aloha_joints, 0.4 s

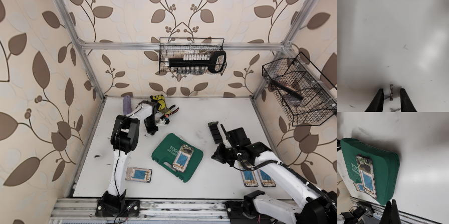R joints 20 64 42 -43 -22 53, 212 -157 122, 24 50 -83, -39 -74 -56, 0. L joints -18 133 106 -64 0 53, 425 178 13, -1 1 -100, -94 -34 1, 22. Camera -135 62 899, 63 1 -77, 1 -100 -1
[-0.306, 2.330, 1.842, -1.109, -0.006, 0.926, 0.23, 0.351, 1.112, 0.737, -0.746, -0.390, 0.929, 0.00]

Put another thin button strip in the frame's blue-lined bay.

[-0.305, 2.331, 1.832, -1.096, -0.007, 0.924, 0.17, 0.351, 1.112, 0.737, -0.746, -0.390, 0.929, 0.00]
